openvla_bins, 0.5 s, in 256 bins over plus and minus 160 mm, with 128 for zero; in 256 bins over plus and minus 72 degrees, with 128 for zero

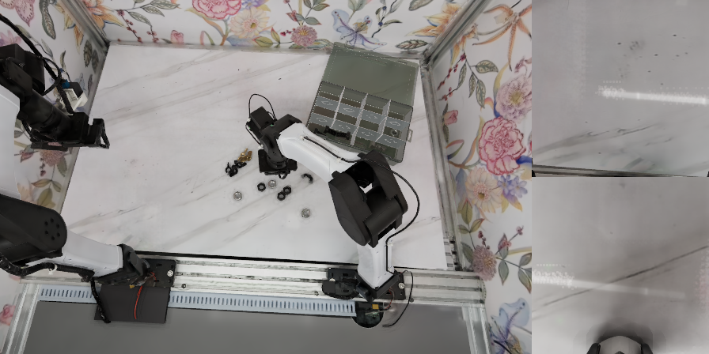R 30 -20 823, -1 31 95, 100 -7 3, 23. L -426 -75 648, 0 32 95, 100 -4 2, 95. Camera 792, 0 -31 -95

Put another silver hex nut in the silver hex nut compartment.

144 111 89 129 128 130 0 128 128 128 128 128 128 255
